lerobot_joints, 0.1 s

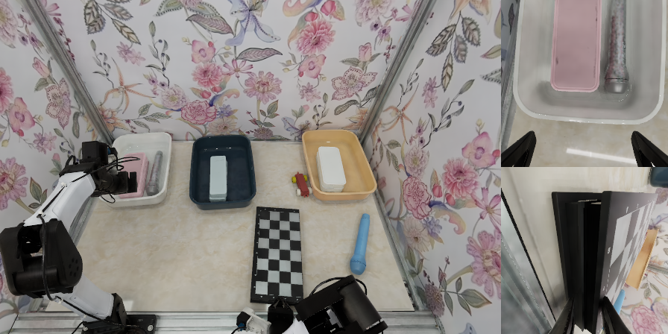R joints 115 101 38 -64 44 45, 56 -151 34, 81 -11 -57, 57 -3 82, 26. L joints 9 93 74 -42 0 0, 395 369 151, 47 8 -88, 16 -99 0, 92. Camera -138 -58 888, 64 -1 -77, -1 -100 1
{"right_j1.pos": 114.6, "right_j2.pos": 101.1, "right_j3.pos": 37.8, "right_j4.pos": -63.7, "right_j5.pos": 43.9, "right_j6.pos": 44.8, "right_grip.pos": 28, "left_j1.pos": 9.1, "left_j2.pos": 93.1, "left_j3.pos": 73.5, "left_j4.pos": -41.7, "left_j5.pos": 0.4, "left_j6.pos": -0.1, "left_grip.pos": 99}

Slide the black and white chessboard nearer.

{"right_j1.pos": 114.9, "right_j2.pos": 100.7, "right_j3.pos": 38.0, "right_j4.pos": -64.2, "right_j5.pos": 47.2, "right_j6.pos": 45.4, "right_grip.pos": 28, "left_j1.pos": 9.1, "left_j2.pos": 93.1, "left_j3.pos": 73.5, "left_j4.pos": -41.7, "left_j5.pos": 0.4, "left_j6.pos": -0.1, "left_grip.pos": 100}
